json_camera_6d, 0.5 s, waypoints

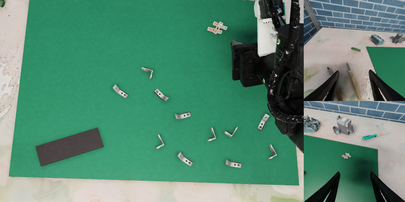R 187 -105 864, -15 -54 83, 98 -17 7, 70. L -349 -80 801, 11 -73 67, 99 7 -8, 64. Camera 854, 7 -32 -94
{"right": {"position": [0.187, -0.105, 0.864], "rotation": [-0.110, -0.827, -0.552, 0.982, -0.175, 0.067], "gripper": 0.070}, "left": {"position": [-0.349, -0.080, 0.801], "rotation": [-0.009, -0.676, -0.737, 0.994, 0.074, -0.080], "gripper": 0.064}}

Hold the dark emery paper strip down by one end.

{"right": {"position": [0.018, -0.066, 0.840], "rotation": [-0.641, -0.765, -0.057, 0.750, -0.640, 0.168], "gripper": 0.039}, "left": {"position": [-0.240, 0.019, 0.797], "rotation": [-0.179, -0.944, -0.277, 0.650, 0.098, -0.754], "gripper": 0.025}}
